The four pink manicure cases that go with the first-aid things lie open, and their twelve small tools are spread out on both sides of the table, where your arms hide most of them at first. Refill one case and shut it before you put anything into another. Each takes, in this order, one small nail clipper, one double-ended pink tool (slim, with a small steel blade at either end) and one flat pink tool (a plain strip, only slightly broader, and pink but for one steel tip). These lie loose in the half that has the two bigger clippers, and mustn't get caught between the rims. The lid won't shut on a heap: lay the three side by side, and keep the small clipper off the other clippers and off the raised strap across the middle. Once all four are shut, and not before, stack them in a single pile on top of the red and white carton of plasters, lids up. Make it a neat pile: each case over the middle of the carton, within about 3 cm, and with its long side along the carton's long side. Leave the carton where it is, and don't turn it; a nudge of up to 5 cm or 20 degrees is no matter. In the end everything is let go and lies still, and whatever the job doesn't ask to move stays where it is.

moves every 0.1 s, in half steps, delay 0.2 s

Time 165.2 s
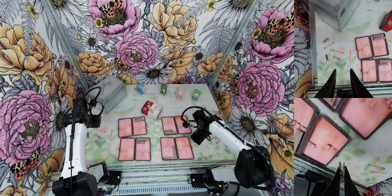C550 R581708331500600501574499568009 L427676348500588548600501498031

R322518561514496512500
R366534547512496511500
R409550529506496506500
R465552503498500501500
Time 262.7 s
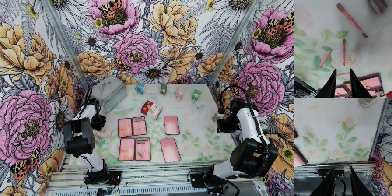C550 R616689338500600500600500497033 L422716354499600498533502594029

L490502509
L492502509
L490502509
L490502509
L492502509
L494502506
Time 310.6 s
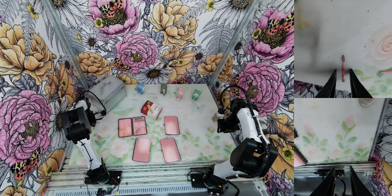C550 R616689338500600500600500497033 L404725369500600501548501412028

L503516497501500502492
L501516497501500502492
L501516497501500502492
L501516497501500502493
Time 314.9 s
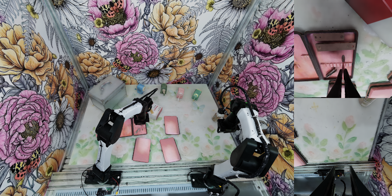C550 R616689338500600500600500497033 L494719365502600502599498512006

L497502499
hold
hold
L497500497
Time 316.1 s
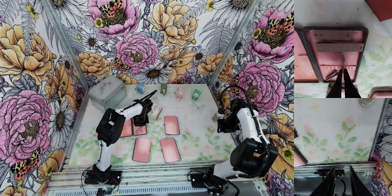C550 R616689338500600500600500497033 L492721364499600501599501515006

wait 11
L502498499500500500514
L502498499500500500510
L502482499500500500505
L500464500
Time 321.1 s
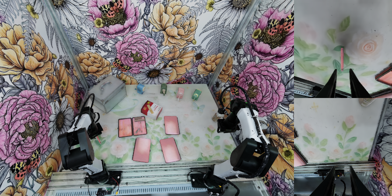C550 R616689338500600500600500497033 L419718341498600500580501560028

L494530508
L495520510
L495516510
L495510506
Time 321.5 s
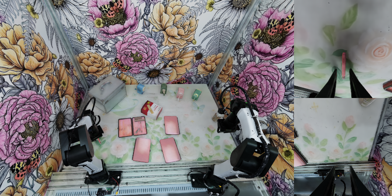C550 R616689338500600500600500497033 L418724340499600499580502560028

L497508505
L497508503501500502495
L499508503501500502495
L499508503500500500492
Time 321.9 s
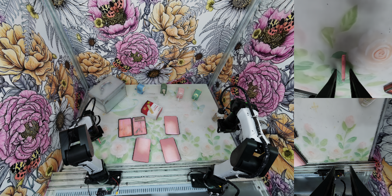C550 R616689338500600500600500497033 L418725340499600500580501560028

L499508503502500499492
L501508502500500500492
L500508500500500500492
L500508500500500500493
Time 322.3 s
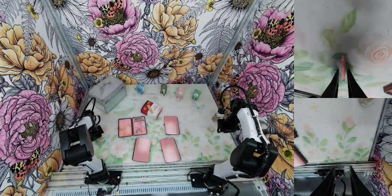C550 R616689338500600500600500497033 L418725341498600500580501560018

L499508498500500500495
L501508497500500500495
L501508497500500500495
L501508497499500498495
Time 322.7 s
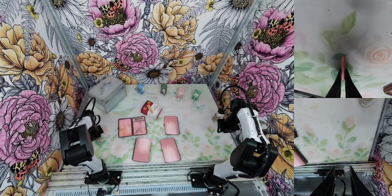C550 R616689338500600500600500497033 L418725341498600501580501560008

L501508497497500499495
L501508497498500501495
L501508497500500500506
L501508497
L501508497
L501508496
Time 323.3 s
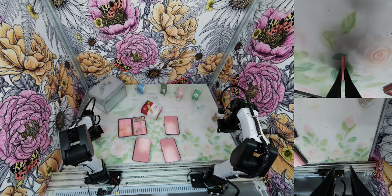C550 R616689338500600500600500497033 L418725341498600501580501560007

L501508496
L501508496
L501508496
L501508496
L501508496
L501508496
L501492496
L501478496
L504444492496494499500
L508410487493488498500
L552402505496492499500
L598414519
L643440526497510499500
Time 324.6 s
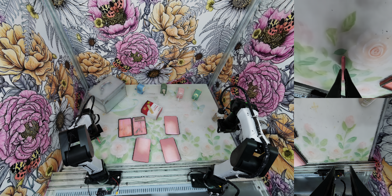C550 R616689338500600500600500497033 L418720341498600499578502562007

L653456531497516499500
L649462539500518500500
L648470543500520500500
L647480541500522500500
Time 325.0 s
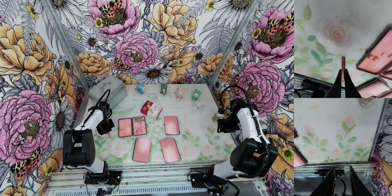C550 R616689338500600500600500497033 L440712347499600500586501551007

L649486539498524501500
L646492537498526501500
L646496537498528501500
L651502553507526496500
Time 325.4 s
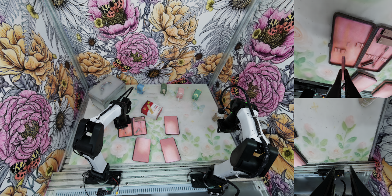C550 R616689338500600500600500497033 L466711355499600500594501535007

L657504570516526491500
L618520553513518494500
L578536534508510498500
L528536504499504503500
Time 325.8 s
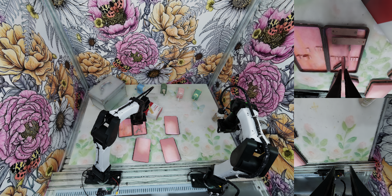C550 R616689338500600500600500497033 L488714362500600502598500519007

L504528492495500506500
L501510496
L501502496
hold
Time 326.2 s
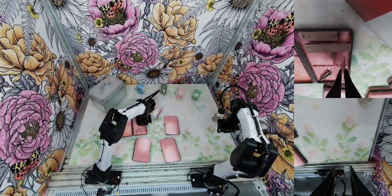C550 R616689338500600500600500497033 L497721365500600502599500513007

hold
hold
hold
hold
L497496499
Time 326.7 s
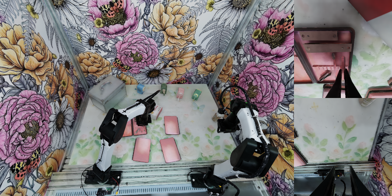C550 R616689338500600500600500497033 L497721364500600502599500514007

L497496499
L497496499
hold
hold
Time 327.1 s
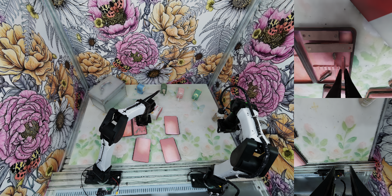C550 R616689338500600500600500497033 L497721364499600502599501514007

L502496499
L503496501
L503496501
L503496503
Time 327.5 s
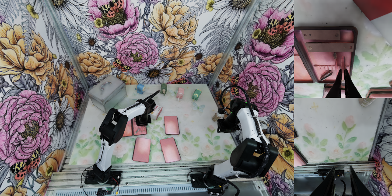C550 R616689338500600500600500497033 L496721364498600501599501514007

L501496504
L501496504
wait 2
L501498502499500498514
L501500502499500498508
L500484500
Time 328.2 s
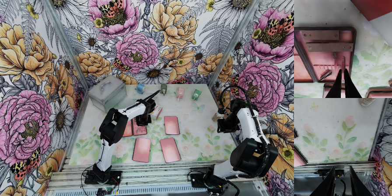C550 R616689338500600500600500497033 L497721364499600501599501514007

L501470497
L498444507509506476509
L495424516518510452509
L474408517533518425522
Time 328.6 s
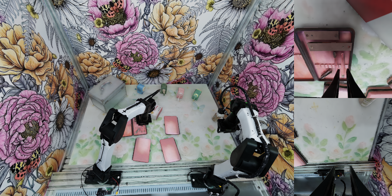C550 R616689338500600500600500497033 L497719365499600502599501514017

L460400525543522404517
L436416518547522403525
L431430514546522408517
L420454500543518417525
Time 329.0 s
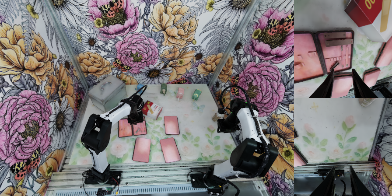C550 R616689338500600500600500497033 L489710364524597509596475512040

L413466490540516420516
L406482496539508431522
L404490507539502437515
L422514512531496452515
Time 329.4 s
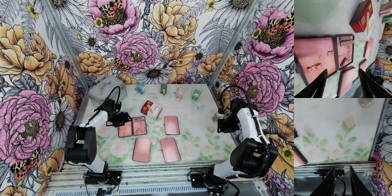C550 R616689338500600500600500497033 L468706363561575524576435508075

L436542510518492465507
L473546494507496475500
L496536489500500481500
L508514491504504486500
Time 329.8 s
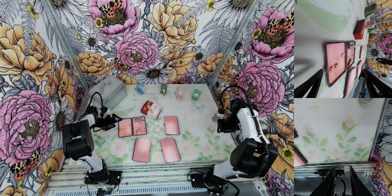C550 R616689338500600500600500497033 L452712364572560535560421510092

L507502496507504489500
L506498498510502491500
L505496496508502491500
L505496496508500491500
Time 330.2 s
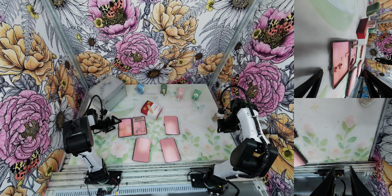C550 R616689338500600500600500497033 L451715364574558534558419511092

L505496496506500492500
L505496496506500492500
L503494501505502496500
L503496501
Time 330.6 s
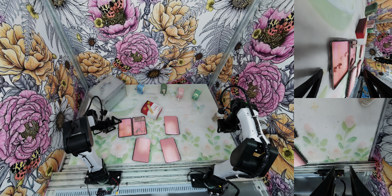C550 R616689338500600500600500497033 L452715363575556535556418510092

hold
hold
hold
hold
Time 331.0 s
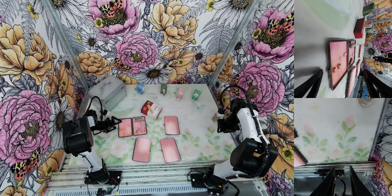C550 R616689338500600500600500497033 L452715363577554535555417508092

L499506498498498501500
L501510496
L511510496
L521510500
L528508504
L534508502
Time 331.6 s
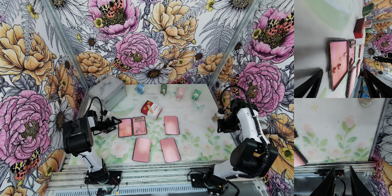C550 R616689338500600500600500497033 L453715363577553536554416507092

L523508499495496506500
L510508499495496506500
L503508497495496506500
L501508497495496506500
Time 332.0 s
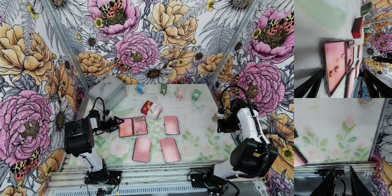C550 R616689338500600500600500497033 L457715364578551537553415506092

L503510495494498506500
L503510495495498506500
L503510495495498506460
L503508495495500504460
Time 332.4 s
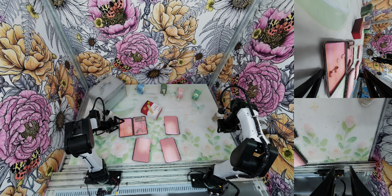C550 R616689338500600500600500497033 L457715364577551537553415508092

L502500499498500501460
L499492504502500499460
L500490506503500497463
L500490506503500497482
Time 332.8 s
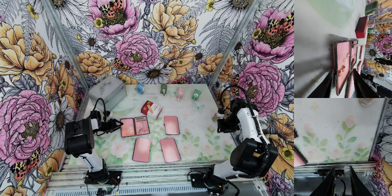C550 R616689338500600500600500497033 L457718363575555536556418511034

L501490504
L501490504
L501490504
L501490504
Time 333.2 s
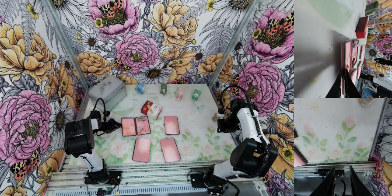C550 R616689338500600500600500497033 L457718363575556536556418511008

L501490504
L501490504
L499494504
L499496503
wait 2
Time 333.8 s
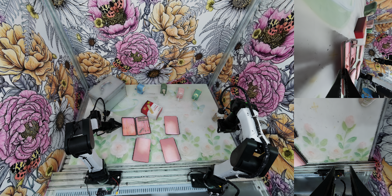C550 R616689338500600500600500497033 L457717363576554536555417510007

L500500500501502502506
L494512475484504516500
L487522447467506529500
L477498459468512546500
L470480472472514557500
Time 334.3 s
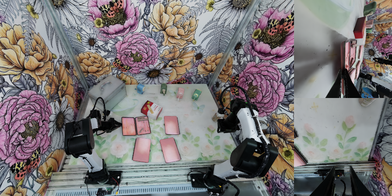C550 R616689338500600500600500497033 L457716363575556535556418510007

L465468490477518566500
L462464499482518569500
L461466504485518572500
L461470508488516573500
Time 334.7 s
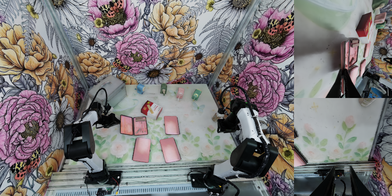C550 R616689338500600500600500497033 L455707365563573527574433509007

L463474510493516576500
L462480514495516577500
L466488517498514578500
L464492524500514580500
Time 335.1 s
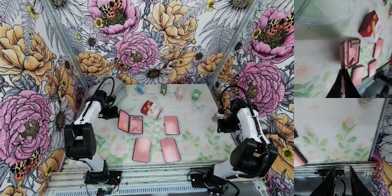C550 R616689338500600500600500497033 L454696370540589523591459499006

L465494528505510580500
L466494532511508580500
L467494527513502580500
L468494525515494581500
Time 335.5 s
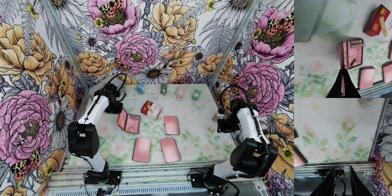C550 R616689338500600500600500497033 L456691374514596524599489488006

L476498518517490581500
L484500509519486580500
L499508503519490578500
L508514499518492576500
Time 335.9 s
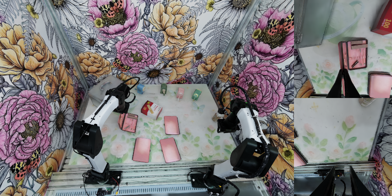C550 R616689338500600500600500497033 L460689375487594530597519483006

L515524500515496567500
L520528502511500555500
L513520507509500541500
L505512509508502531500
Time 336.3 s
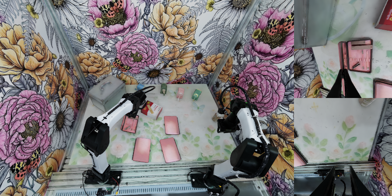C550 R616689338500600500600500497033 L467692373465587536588543481006

L491504511508498525500
L483498512509496522500
L479510513509496520500
L479522513509496520500
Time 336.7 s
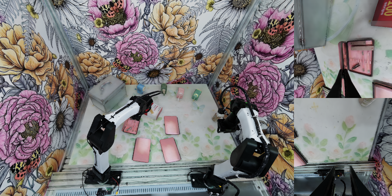C550 R616689338500600500600500497033 L473695372458583537583551478006

L479522513509496520531
L479520513509496520531
L478516511507498521517
L477516507505498522500
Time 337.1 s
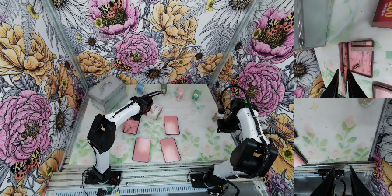C550 R616689338500600500600500497033 L473696372458583538583551479027

L476518503502498520500
L476518503502498520500
L479524513509494516500
L483524526518492509500
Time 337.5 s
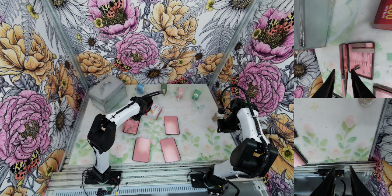C550 R616689338500600500600500497033 L473696373458582539583552480036

L476526503513488515500
L469528481507482521500
L502528472505486522500
L539526471504494520500
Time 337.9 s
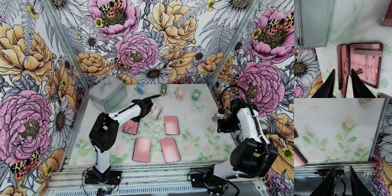C550 R616689338500600500600500497033 L470702373451578539580558484036

L554528466500498519500
L553528462495498518500
L555510474499498515500
L563494486501502510500
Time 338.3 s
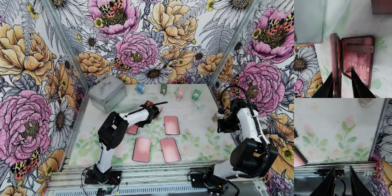C550 R616689338500600500600500497033 L476709368445574538575564484036

L559482502506504505500
L549478508507504502500
L518482505
L499488503500500506500
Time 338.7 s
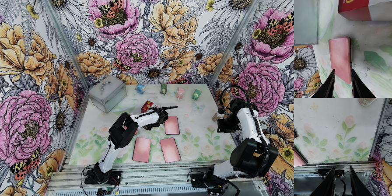C550 R616689338500600500600500497033 L490712366445573540573565482036

L487490500499500509500
L487490500500500506500
L488490502500500506500
L488490502500500506500
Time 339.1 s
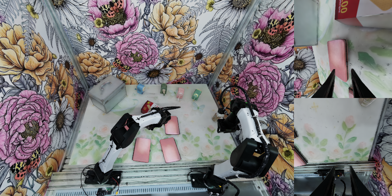C550 R616689338500600500600500497033 L493711366446573541574565482036

L488490502500500506500
L490490503
L493492504
L497494505
L499496504
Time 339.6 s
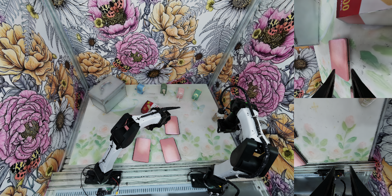C550 R616689338500600500600500497033 L492710366444572541572567482036

hold
hold
hold
hold
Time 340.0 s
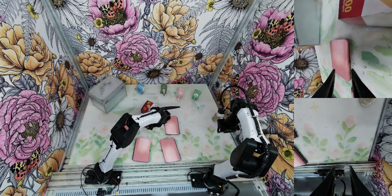C550 R616689338500600500600500497033 L492710366443571541572567482036

L508488498495504497500
L513478496490508495500
L555486487469536481513
L591498475445562467513
L635504470436592451519
L674496472439612433512
